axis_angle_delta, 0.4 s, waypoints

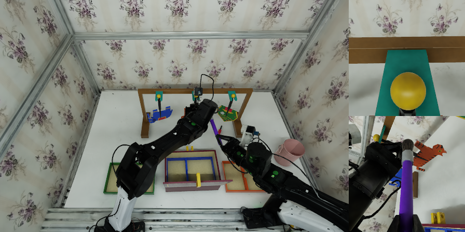R 273 -127 224, 86 45 -22, 2 -47 -88, 14. L 458 -59 222, 91 -9 -39, -11 -99 0, 12. Camera -109 95 891, 61 -6 -79, -10 -99 0

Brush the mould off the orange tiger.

right position: -2.2 -0.9 -3.7; rotation: -0.52 0.86 -0.02 7.5; gripper: 0.0
left position: 0.0 0.0 0.0; rotation: 0.48 -0.40 0.78 0.7; gripper: 0.0
